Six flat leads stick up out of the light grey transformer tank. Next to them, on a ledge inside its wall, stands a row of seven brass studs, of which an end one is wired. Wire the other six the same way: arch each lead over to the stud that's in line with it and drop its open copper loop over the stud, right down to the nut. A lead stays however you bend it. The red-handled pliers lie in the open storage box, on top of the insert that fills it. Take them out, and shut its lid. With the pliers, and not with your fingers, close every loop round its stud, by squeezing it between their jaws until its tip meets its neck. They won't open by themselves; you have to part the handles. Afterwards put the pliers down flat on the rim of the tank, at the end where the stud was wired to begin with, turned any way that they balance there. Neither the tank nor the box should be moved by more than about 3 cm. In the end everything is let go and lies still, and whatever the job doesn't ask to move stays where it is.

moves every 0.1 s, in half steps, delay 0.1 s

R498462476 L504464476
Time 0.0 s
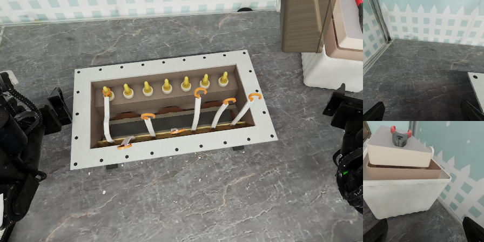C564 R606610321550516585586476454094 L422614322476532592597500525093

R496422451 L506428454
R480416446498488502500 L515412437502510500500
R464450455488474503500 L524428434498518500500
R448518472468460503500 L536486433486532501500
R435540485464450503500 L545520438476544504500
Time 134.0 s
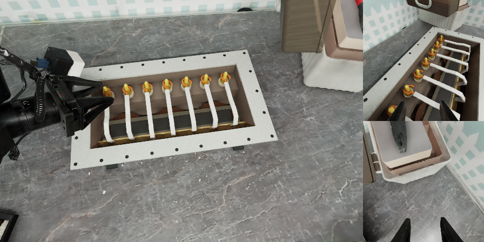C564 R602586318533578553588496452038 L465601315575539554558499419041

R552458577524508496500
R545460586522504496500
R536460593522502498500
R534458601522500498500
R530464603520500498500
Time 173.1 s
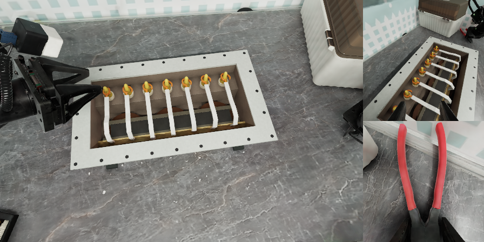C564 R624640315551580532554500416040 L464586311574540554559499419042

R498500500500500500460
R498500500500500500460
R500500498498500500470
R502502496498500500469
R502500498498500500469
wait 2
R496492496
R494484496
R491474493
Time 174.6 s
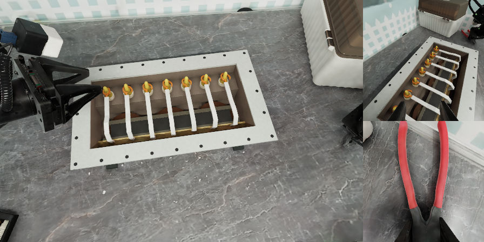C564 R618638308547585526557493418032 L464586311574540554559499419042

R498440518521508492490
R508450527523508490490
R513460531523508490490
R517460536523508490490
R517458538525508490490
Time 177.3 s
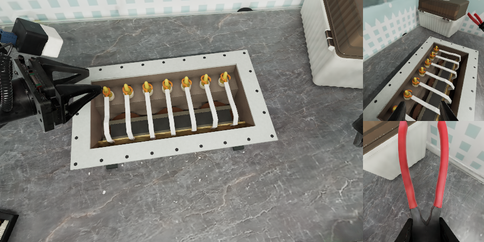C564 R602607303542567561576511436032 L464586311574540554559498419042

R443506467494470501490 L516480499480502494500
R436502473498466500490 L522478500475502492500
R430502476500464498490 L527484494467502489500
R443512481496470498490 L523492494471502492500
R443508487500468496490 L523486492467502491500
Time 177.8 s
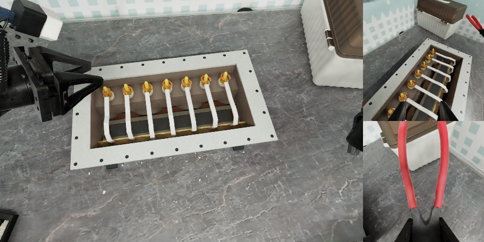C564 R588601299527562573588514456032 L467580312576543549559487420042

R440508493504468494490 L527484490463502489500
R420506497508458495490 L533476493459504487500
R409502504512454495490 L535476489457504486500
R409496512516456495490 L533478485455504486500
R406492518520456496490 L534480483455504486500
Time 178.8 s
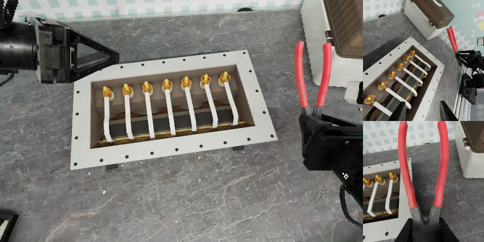C564 R558596299488546588599510508032 L477569313583549528553449432042

R414484515518460502490 L526486482463502489500
R406482514520456504490 L528484482461504489500
R389478513524448504490 L533474489457504486500
R379476512526442504490 L535472487455504486500
R377472510528440504490 L528484482463504489500
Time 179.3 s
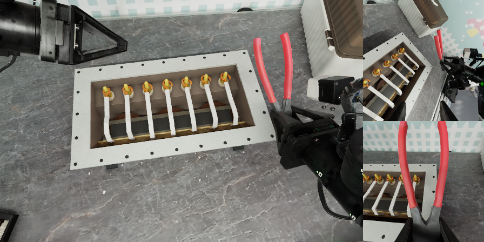C564 R544595302471541586595504530032 L481565313586549518549434443042

R375466508530440506490 L520494482473504492500
R404468502525452508490 L511502483480502494500
R410464498523454508490 L509502489486502495500
R414458499523456510490 L509502493490502495500
R414460499523456510490 L509502493492504497500
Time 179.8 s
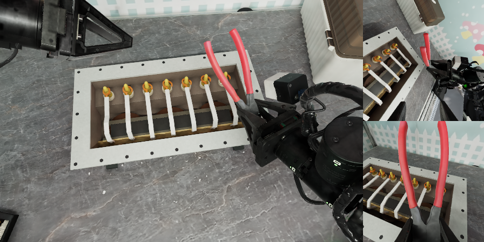C564 R530594304452535581586498551032 L483564311587548514548428449042

R426460498519464512490 L506502495494504498500
R432448496521466514490 L504502496
R434440498521468516490
R436442499521470516490 L500496498
R440448497519470514490
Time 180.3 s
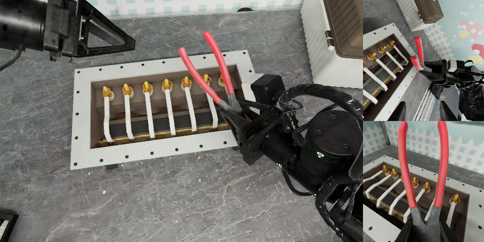C564 R523594305443533576579495561032 L484564310588547511546426452042

R444454495517472513490
R448456496517474513490
R448456496517474513490
R448454494517474513490
R454454494515476513490
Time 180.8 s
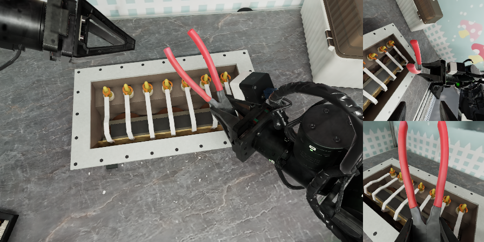C564 R518594305438531572574493566032 L484564310588547511546426451042

R460454493513478515490
R464456493513482515490
R468460493511484513490
R470462494511484513490
R470464494511484513490
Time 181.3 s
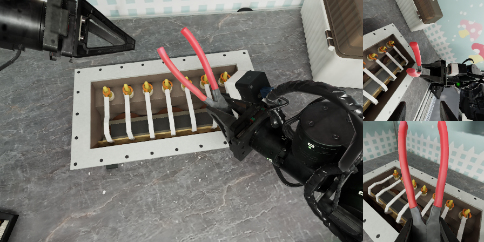C564 R517592305436529571572492569032 L484564310588547511546426451042

R474466494511486513490
R480472494509490511490
R486476497507492509490
R492484499504496504490
R498494500
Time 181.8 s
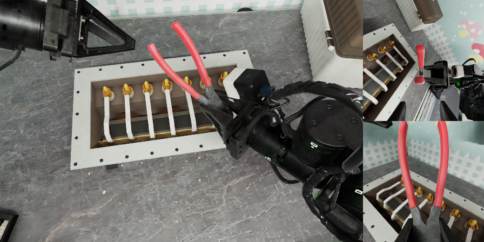C564 R513588304430522568568493573032 L484564310588547511546426451042

hold
R504506500
R504508500
R504508500
R504508500
R504508500
R504508500
R502508500
R502508500
R502506500
R502506500
R502504500
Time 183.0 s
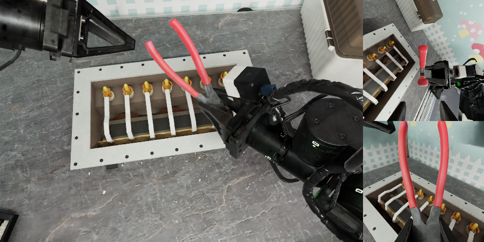C564 R513588304430523567568493573032 L484564310588547511546426451042

hold
hold
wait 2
L518512502
L534522501
L534526501
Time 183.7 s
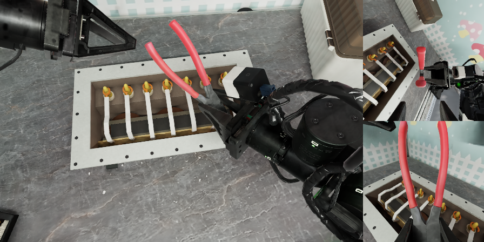C564 R513588304430523567568493573032 L486564310588546511545427449042

L532532503498496502495
L525528508498494502495
L521526508498494502500
L515520509500494502500
L513518507
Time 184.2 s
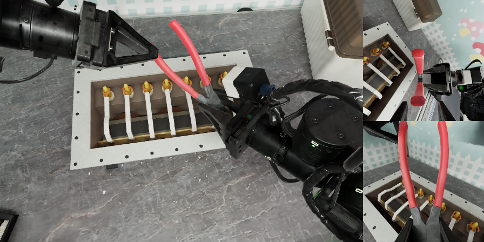C564 R513588304430523567568493573032 L492568310588546510544426449038

L511518507
L514518505
L514518503
L514520503
L508520503496496502500
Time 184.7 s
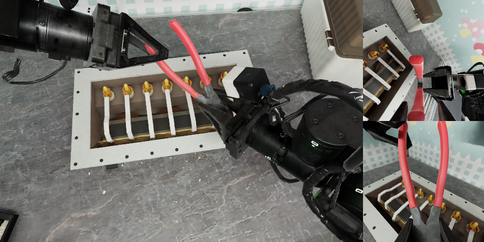C564 R513588304430523567568493573032 L495569311588546510544427448038

L504516504498496502494
L500516502496496502494
L498516502496496504500
L498518500496496504500
L498518500496496504500
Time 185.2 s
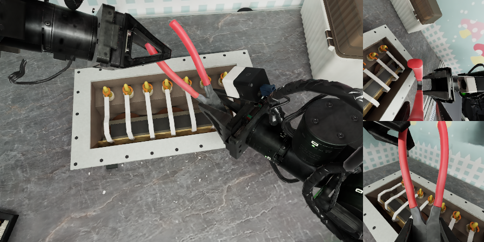C564 R513588304430523567568493573032 L496570311588546511544427449032

L498514500
L500506500
hold
hold
hold
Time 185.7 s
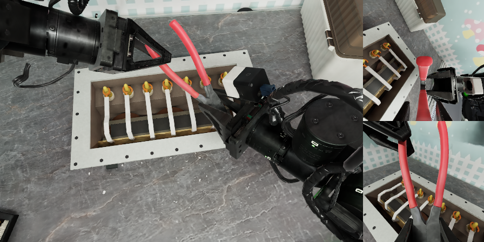C564 R513588304430523567568493573032 L496572311587547511546426451032

hold
L500500500500500500468
L500500500500500500468
L500500500500500500486
L500500500500500500486
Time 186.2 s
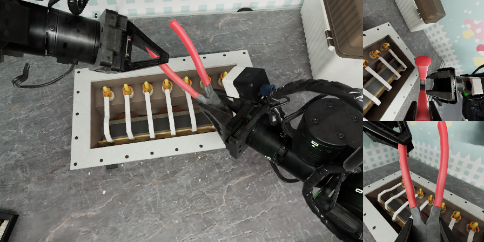C564 R513588304430523567568493573032 L496572311587547511546426450015

L500500500500500500486
hold
hold
hold
hold
R500500500500500500504
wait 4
R500500500500500500519
R500500500500500500519
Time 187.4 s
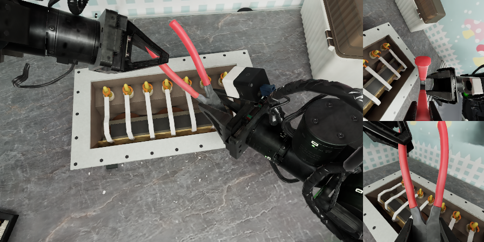C564 R513587304430522568568493573037 L496572311587548512547427451015

R500504500498500500513
R502528498493500493500 L504484496502504494490
R502538498489500489500 L506478497503506490490
R502538498489500489500 L506478497503506490490
R507522493491500491500 L508478497503506490490
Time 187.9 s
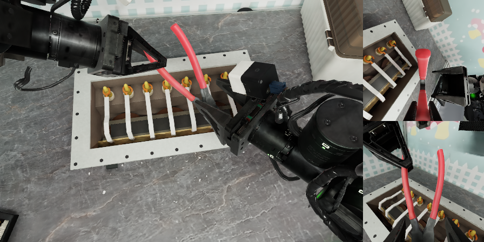C564 R513584304429517568568493573050 L495574311585551513550427453015

R509502489493498493500 L508480497503506492490
R511480493492502499500 L506482499505504492490
R508460501494506505500 L504484500504504494490
R499456514489512511492 L504486502
R498470524485518513492 L502490502
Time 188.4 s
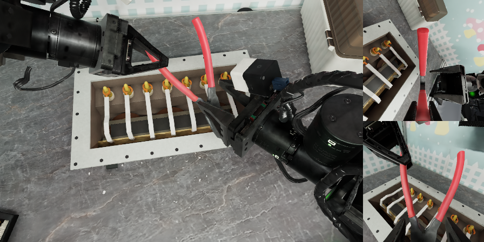C564 R514580304430519569570495572047 L496573311587547511546426452015

R498482528483520513495 L502494502
R496498520485516507500
R497502516488514505494
R497500514488512505494 L500504502
R495494516489512507500 L500504502
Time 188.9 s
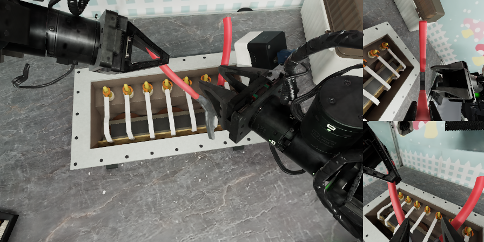C564 R513577309436520574576504564038 L496572311588547511545426450015

R495492516489512507500 L500504502
R495494514489512507500 L498504502
R495494514489510507500 L498504502
R497498512492508505500
R498502506494506503500
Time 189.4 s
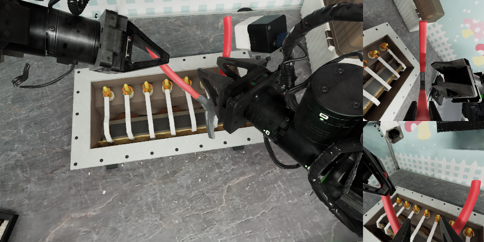C564 R513574311440521578580510559037 L496571311588547511545426450015

R498506502
R496504502
R496504500
R494504499
R496502500
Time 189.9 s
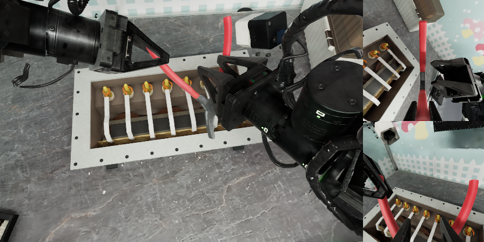C564 R513575312442521578581511558037 L496571311588547511545426450015

hold
hold
hold
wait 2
R522498498502488494500 L504504504508504503490
R543496496505476488500 L507504509518508503490
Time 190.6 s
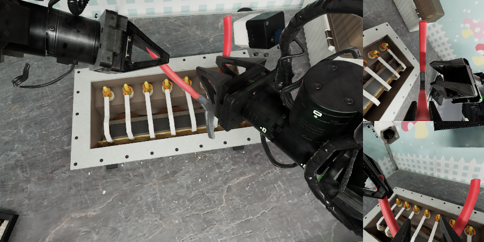C564 R513575312441522578581511558037 L496571311588547511545427449015

R561492491505466482500 L511504513526512504490
R566490481508458481500 L512502519530516505490
R555502468506450476500 L514498521534516505490
R547508464504446474500 L514494521536518505490
R543506463504444474500 L513496517536518505490
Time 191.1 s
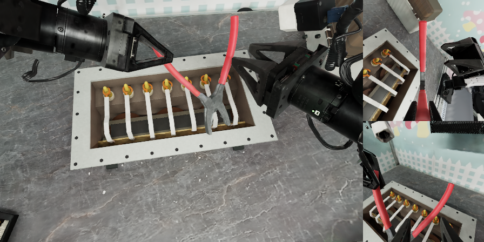C564 R528573315433527569572502569037 L498573313588547510541436435015

R543496463506444478500 L515496517538518505490
R539494463508442479500 L513498515536516507490
R535498467506442478500 L513500515536516507490
R530506474504442478500 L512498519536516507490
R530510480502442480500 L512498521538516507490
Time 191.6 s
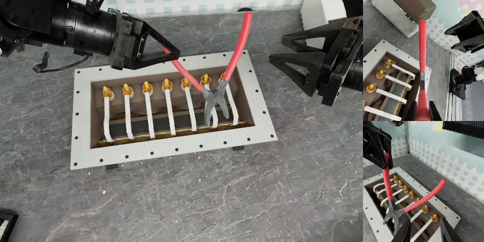C564 R540569316422534553553490584037 L501573315588547509534451420015

R527510486502442480500 L512500521538516507490
R525508490502444482500 L510502519536516507490
R518506496501444484506 L510502519536516507490
R516506497499446486506 L512500519536516507490
R514506501497448486506 L512500519538516507490
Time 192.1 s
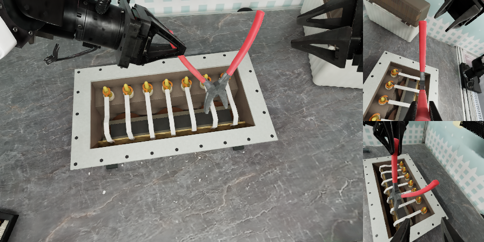C564 R546567324417545533526479594042 L503573319588547508525469408015

R514506497497452488500 L511500517536516507490
R510506481493464493500 L507500513528512506490
R505508464490476501500 L507500515528512506490
R500506456488486505500 L509502515530512506490
R499502466489492507500 L511502517531514509490
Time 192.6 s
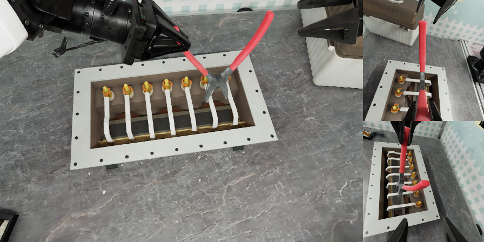C564 R548568327417553517505476597045 L505573321588547508517486402015

R500498476491494509500 L513504517533516509490
R500498482491496509500 L510502519535516509490
R499496486491498509500 L509502517536516507490
R497498492493498507500 L509504517535516509490
R496498496496500506500 L511502517535516509490
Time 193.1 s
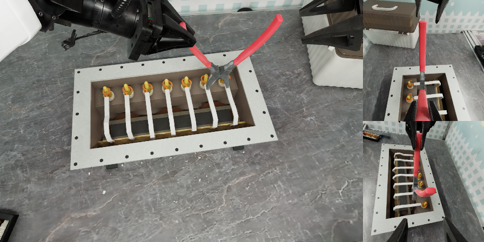C564 R549567324415551514503478598045 L507574324588548507506505400015

L513502517535516509490
L511504517536516507490
R502504502 L507504513526510506490
R502506502 L503502508518506505490
R502506502 L499500506512502505490
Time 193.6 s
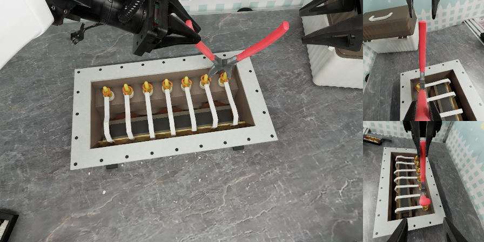C564 R548567324414550514503479598045 L509575326587549507497520402015

R500506502 L499498506510500505490
R500506502 L499498506506500504490
R500504500 L499498506506498504490
L500498504
hold
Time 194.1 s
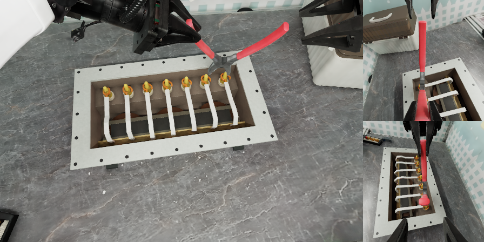C564 R548567324414550513504480598045 L509574326586550508496523403015

hold
hold
hold
hold
hold
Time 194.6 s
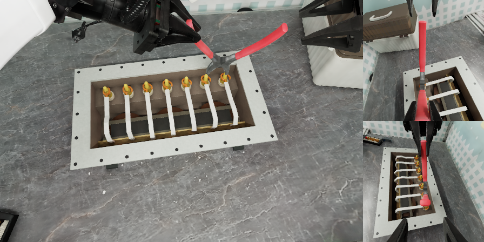C564 R548567324414550514504480598045 L509575327586551509496524403015

R484514505
R471526508504500500500
R471526508
R467510507510500499493
R471492510514502499493
R473488508516502497500
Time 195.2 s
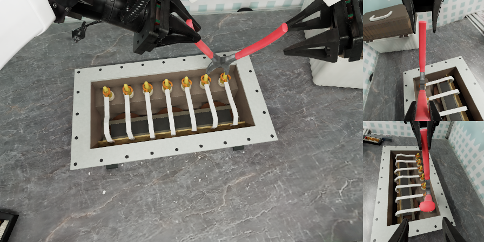C564 R544575325414549512504484599039 L509575327586551509496524403015

R480488504512502497500
R484488505512502497500
R486488503510502497500
R484490501510500497500
R482490500510500497500
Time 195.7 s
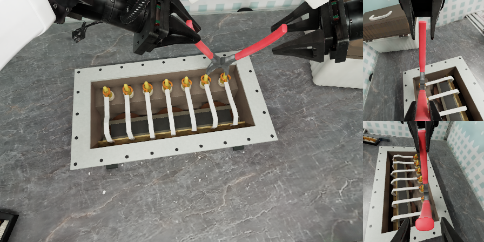C564 R540577326414549513505482598039 L509575326586551509496523403015

R482490500510500497500 L500496500
R488488501510502497500 L500496500
R492482499510502497494 L500496500
R496480500510502497494 L500496500
R498478498510500497500
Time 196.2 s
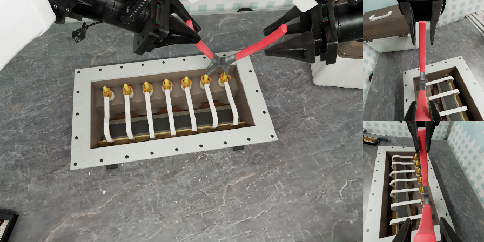C564 R538578327414549513505483598033 L509575327586551509496524403015

R496480496510500497500
R496480496510500497500
R498482496510500497500
R498488498506500499500
hold
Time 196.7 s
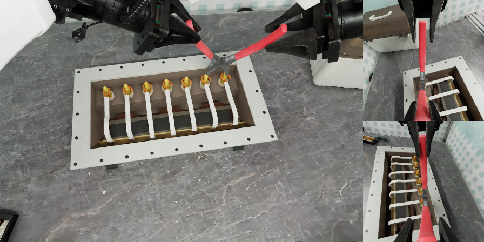C564 R538575326414549515505478597033 L509575327586551509496524403015

R500504502
R500504502
hold
R500502502498500500467
R500502502498500500467
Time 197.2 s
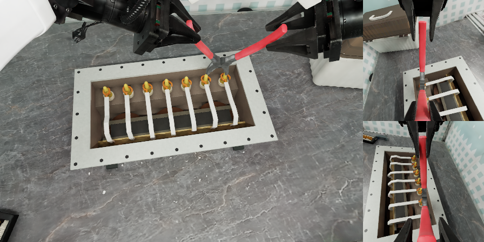C564 R538575326414549516505478597015 L509575327586551509496524403015

R500502502500500500487
R500502502500500500487
R500504502500500500487
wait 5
R505504506496498498490 L506502504498500498490
R511506513494498496490 L513506509494498496490
R515508515493498493490 L517510513494498496490
R517510513493498493490 L521512514492500495490
R519512510491500493490 L525516512493500493490
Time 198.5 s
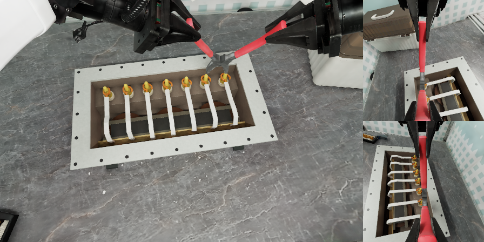C564 R538575328414550513503479598015 L509575328586550510498523403015

R523516510491500493490 L527520514493502493490
R525516512489502491490 L531522517491502493490
R525520512489502491490 L531526517491502493490
R521516508489502491490 L527522514491502493490
R520512504493502493490 L523518510495504494490
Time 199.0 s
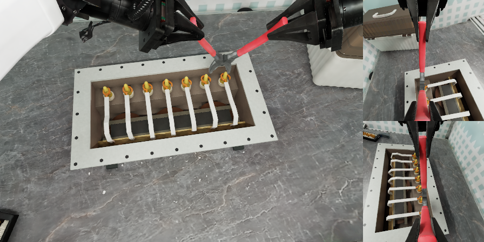C564 R540576330415552510501481598015 L511576329586550510500520402015

R518510502493504493490 L521514508495504494490
R516510501494504496490 L519514508496504496490
R516510501494504496490 L517514507496504496490
R514510503494504496490 L517514507496504496490
R512508501494502496490 L515512507496504496490
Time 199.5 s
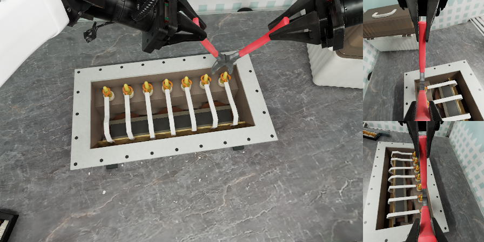C564 R541576330416554511501482598015 L513577330587549509500519402015

R506506501 L508508505
hold
hold
R498496498
hold
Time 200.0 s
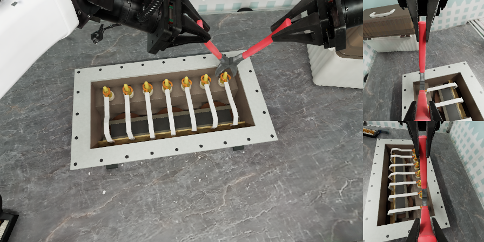C564 R542577331417555510502484599015 L514578330587548508499517401015

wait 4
R500504500 L502504502
R504510500 L504510502
R504516500 L504516502
R504522500 L504522502
R502528500 L504526500
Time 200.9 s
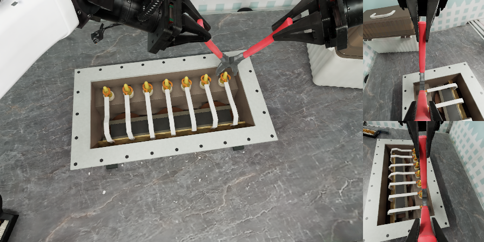C564 R542577331417555511502483599015 L514578330588547508499518402015

R500532498 L504532500
R500532498 L504532500
R500530498 L502530500
R500522498 L502522498
R500516496 L502516498
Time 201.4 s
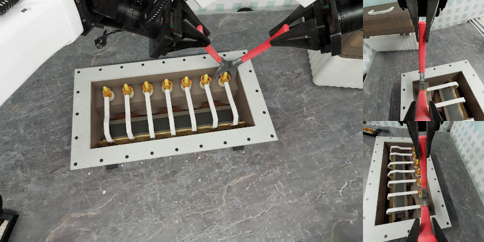C564 R542581331417555510502484599015 L514582331588548508499517401015

R500512496 L502512498
R500510496 L502510498
R500510496 L502510498
R501510494 L502510496
R499508494 L500508496
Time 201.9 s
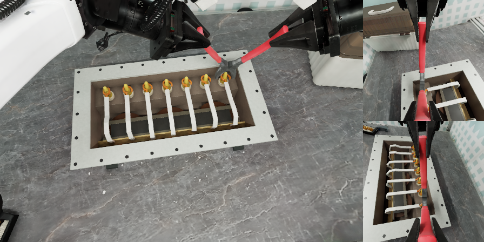C564 R543582331417555510501484599015 L515583331588548508499517402015

R499502494
R498496496
R500494498 L498494500
R500494498 L500494500
R500496498 L500494500
R500496498 L498494500
R500496498 L498494500
R500496498 L498494500
R500496498 L500496500
R500496498 L500496500
R500496498 L498496500
R498496498 L498496500
R498496498 L498496500
R500496498 L500496500
R500496500 L498496500
R500496500 L498496500
L498496500
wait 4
R492496499500500498490 L504496498500500502490
R486494499 L512492495501500506490
R484490499501500494490 L519488494501500508490
